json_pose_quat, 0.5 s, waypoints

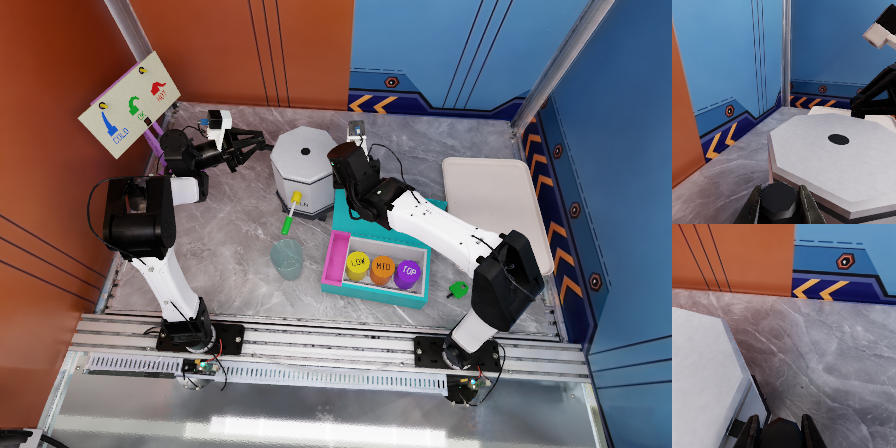R 393 -30 228, 87 9 -49, 11 -99 0, 24. L 436 199 231, 41 -91 7, -91 -41 0, 23. Camera -141 -9 913, 46 1 -89, 6 -100 2
{"right": {"position": [0.393, -0.030, 0.228], "rotation": [0.026, -0.861, -0.049, -0.506], "gripper": 0.024}, "left": {"position": [0.436, 0.199, 0.231], "rotation": [0.399, 0.572, -0.370, 0.613], "gripper": 0.023}}

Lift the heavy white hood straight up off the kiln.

{"right": {"position": [0.392, -0.031, 0.251], "rotation": [0.025, -0.862, -0.050, -0.504], "gripper": 0.000}, "left": {"position": [0.436, 0.200, 0.252], "rotation": [0.402, 0.576, -0.368, 0.610], "gripper": 0.000}}
